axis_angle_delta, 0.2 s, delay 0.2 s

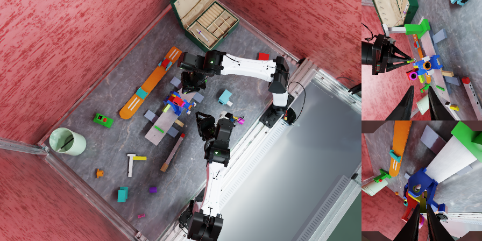R 368 -43 174, 14 44 -89, -72 -57 -40, 11. L 249 14 196, 78 -29 -55, -48 28 -83, 25. Camera 149 255 1323, 13 -16 -98, -77 -64 0

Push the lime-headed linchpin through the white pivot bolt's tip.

right position: 0.6 0.5 0.3; rotation: 0.82 -0.57 0.06 1.4; gripper: 0.0
left position: 0.0 0.0 0.1; rotation: -0.89 -0.44 -0.04 0.1; gripper: 2.5
